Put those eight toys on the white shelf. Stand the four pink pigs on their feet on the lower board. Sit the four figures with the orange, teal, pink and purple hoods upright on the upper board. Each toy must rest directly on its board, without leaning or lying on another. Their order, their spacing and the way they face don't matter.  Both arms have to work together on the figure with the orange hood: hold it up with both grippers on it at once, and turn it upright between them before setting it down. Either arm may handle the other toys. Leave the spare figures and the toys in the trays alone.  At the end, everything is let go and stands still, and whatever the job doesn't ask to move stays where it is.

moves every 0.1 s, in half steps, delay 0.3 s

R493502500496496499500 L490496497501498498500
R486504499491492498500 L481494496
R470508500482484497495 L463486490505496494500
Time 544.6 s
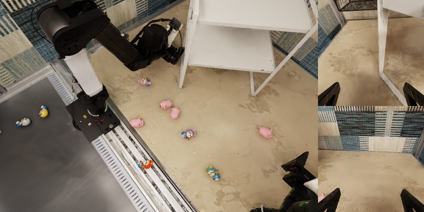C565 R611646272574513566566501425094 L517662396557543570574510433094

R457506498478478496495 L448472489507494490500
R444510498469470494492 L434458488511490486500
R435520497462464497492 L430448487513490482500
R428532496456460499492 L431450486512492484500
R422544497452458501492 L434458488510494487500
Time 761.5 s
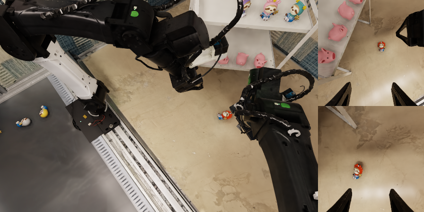C565 R565647310528591530546515412059 L524619328559580511520499402059

R470544503480512520500 L452484497500504510500
R473536500478512519500 L460490497500504510500
R474536508480510517500 L464486495500504507500
R476540502478508516500 L468484496
R476540489476506515500 L471488496
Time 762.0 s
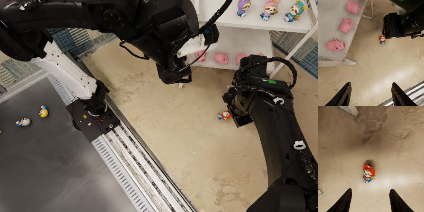C565 R562655319517596523535516408059 L516614328554583511519500402059

R480528483480504510500 L475492494
R482524481481504508500 L479492494
R483524482481504508500 L482494494
R482526487481502508500 L485494494
R482530487481502508500 L485494494
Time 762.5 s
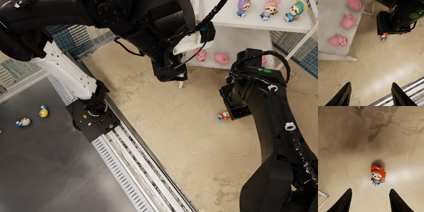C565 R560659323512597520530515406059 L514612329553584511519501402059

R482530484481502508500 L485494494
R484526481481502508500 L485494494
R487522478482502507500 L485494494
R488518473482500504500 L485494494
R489518472483500502500 L488494493
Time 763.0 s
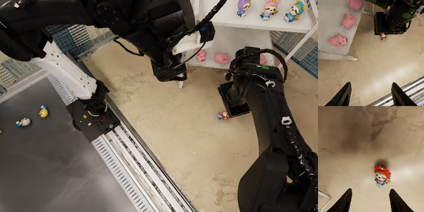C565 R559661326509598518527515405059 L514612329553584511519501402059

R490518473483500502500 L492498497
R489516474483498502500
R491516476483498502500
R491518476483498502500
R489518474483498502500
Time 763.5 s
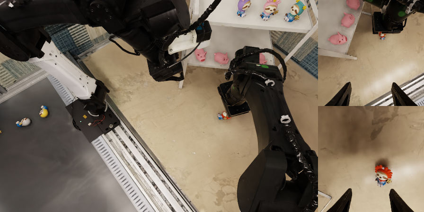C565 R559661326508598518526515405059 L512611328553584510518500402059

R490520473483498502500
R490520473483498502500
R490520473483498502500
R490520473483498502500
R490518473483498502500
R491516476486498502500
R493510482490498500500
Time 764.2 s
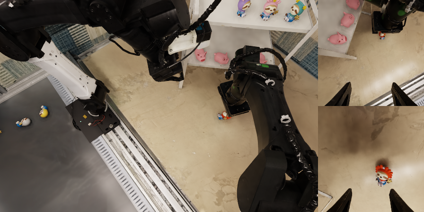C565 R559661326508598517526514405059 L512611328553584510517500402059

R494504488493500500500
R497504488493500500500
R497504488493500500500
R498504489494500501500
R497504490
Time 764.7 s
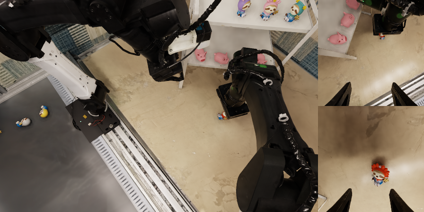C565 R558663324507599513526511404059 L512611328553584510517500402059

R497504490
R497504490
R497504490
R497504490
R497504490
R499504492
R499502494
R498502496
R500502497
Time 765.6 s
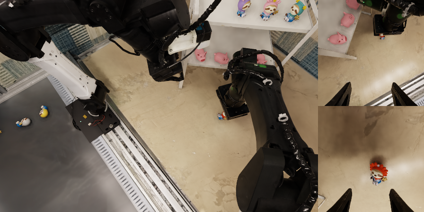C565 R558663323507599512526510404059 L512611328553584510517500402059

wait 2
R507514498497500500506
R511526498496500499506
R515538496492500501505
R516544495492500501500
R515538496492500501500
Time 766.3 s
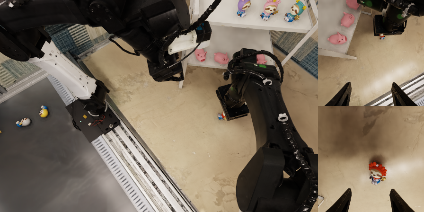C565 R558664323506599511526509404064 L512611328553584510517500402059

R514528498
R516522499496500499500
R514520501
R514520501497498500500
R514514501
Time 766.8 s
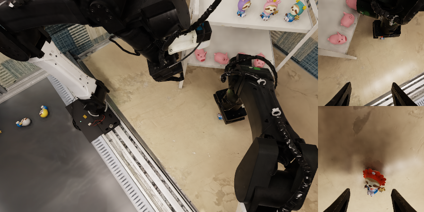C565 R558671322505600505526503403065 L512611328553584510517500402059

R514514501
R513514502498498499500
R510516503
R510514500
R512508501
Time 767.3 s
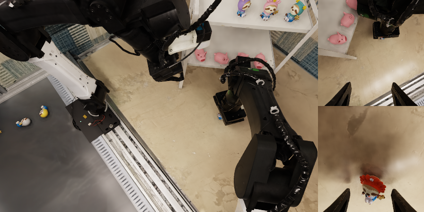C565 R558673321505600503526501403065 L512611328553584510517500402059

R510500503
R510500503
R510500503
R510500503
R510500503
R510500503
R509500502
R507500500
